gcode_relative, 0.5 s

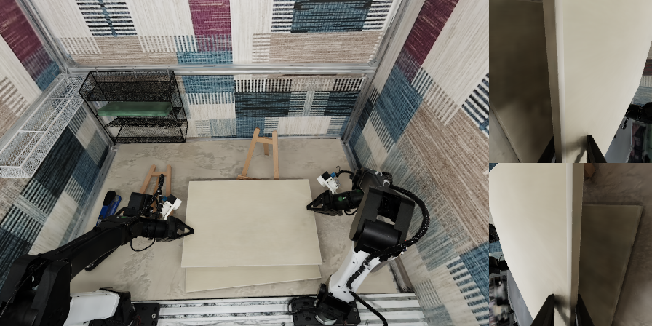R 303 -306 105, 14 78 -61, 12 -62 -77, 19. L 230 126 93, 13 -80 -59, -15 -60 78, 23. Camera -114 -63 879, 63 -1 -78, -2 -100 -1

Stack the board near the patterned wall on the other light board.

T1 G91 G1 X-14.0 Y2.9 Z-50.8 A0.5 B5.9 C1.6 S15.3
T2 G91 G1 X-29.6 Y1.1 Z-37.3 A0.5 B5.8 C1.8 S18.8
